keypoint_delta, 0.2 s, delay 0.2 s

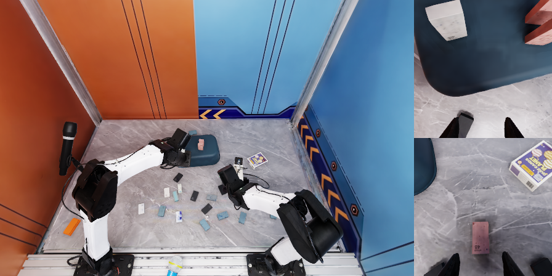R 121 816 448, 11 71 69, 99 0 -15, 43. L -111 780 529, 15 88 45, 99 -10 -13, 45. Camera 872, 0 76 65, 100 1 0

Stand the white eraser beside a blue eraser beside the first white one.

R500500500496500501504500499 L467500480478528435485524418
